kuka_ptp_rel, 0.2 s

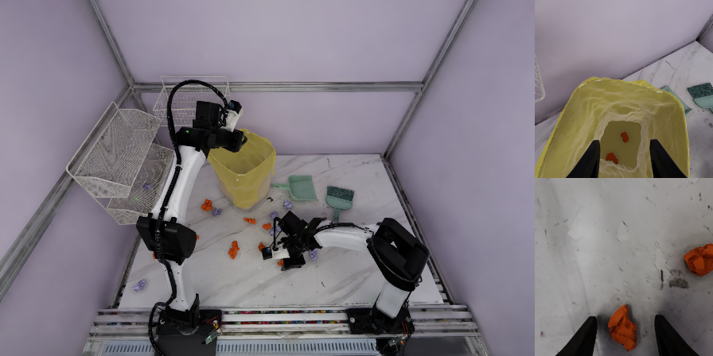R joints 48 103 58 -31 -20 -52, 191 0 21, -10 40 -91, 97 23 0, 51. L joints -12 112 129 -55 16 12, 504 152 345, 68 -42 -60, -53 -85 1, 41. Camera -127 61 904, 63 -1 -78, -1 -100 0

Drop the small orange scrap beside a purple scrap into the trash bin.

R: PTP_REL {A1 0.06, A2 -0.08, A3 0.00, A4 0.13, A5 0.21, A6 0.12}
R: GRIP(11.7)
L: PTP_REL {A1 0.02, A2 -1.77, A3 -1.29, A4 -0.86, A5 -1.69, A6 -2.22}
L: GRIP(58.7)
